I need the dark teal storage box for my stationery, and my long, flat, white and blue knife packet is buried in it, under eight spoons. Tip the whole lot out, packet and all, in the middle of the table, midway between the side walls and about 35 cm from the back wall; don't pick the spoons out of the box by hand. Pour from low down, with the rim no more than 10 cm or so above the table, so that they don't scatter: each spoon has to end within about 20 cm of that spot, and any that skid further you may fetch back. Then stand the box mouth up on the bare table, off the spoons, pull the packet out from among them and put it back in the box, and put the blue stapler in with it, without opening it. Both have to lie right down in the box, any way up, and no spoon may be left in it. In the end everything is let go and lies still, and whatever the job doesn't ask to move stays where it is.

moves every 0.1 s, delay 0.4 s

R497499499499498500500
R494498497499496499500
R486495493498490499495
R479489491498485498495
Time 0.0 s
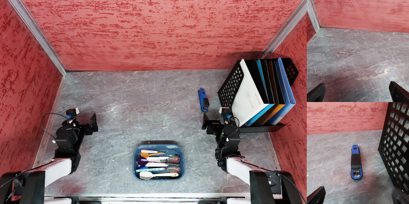C561 R574690336501535594600503497090 L419690336500533594600491503091

R471486486497480497491
R465488483495476496494
R463491482493473495492
R460493482492471495494
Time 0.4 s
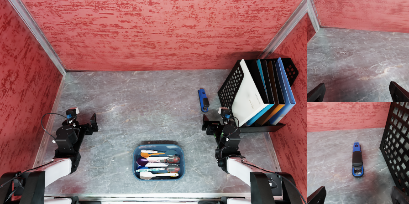C561 R572690335497537593600502503086 L419690336500533594600491503091

R458493482493470495492
R456495481493470496494
R456497479493470496492
R457498479493470496494
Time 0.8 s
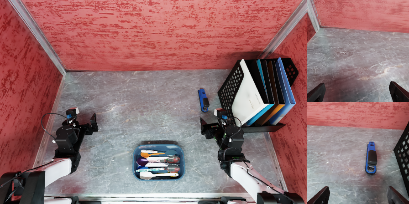C561 R564687330479542588597500523075 L419690336500533594600491503091

R458497479494470496492
R458496478495469497495
R458497478495469497492
R459499477493469497494
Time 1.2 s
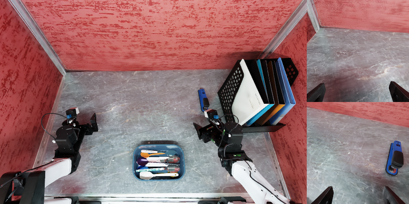C561 R553687325459551576588499548065 L419690336500533594600491503091

R459501476492470497492
R460501475492470497495
R461502473492470497492
R462502473492470497494
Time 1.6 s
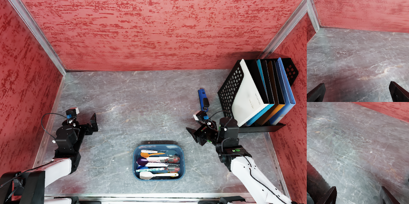C561 R541686320441557557569499573054 L419690336500533594600491503091

R463501472492471498492
R463501472492471498494
R466500472492472498492
R470499475493475499494
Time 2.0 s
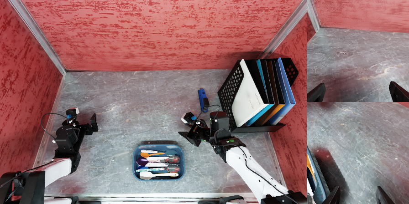C561 R530687315431564535547503588044 L419690336500533594600491503091

R475499477493478499500
R484498481494485501500
R486498483494487501500
R487497484495489501500
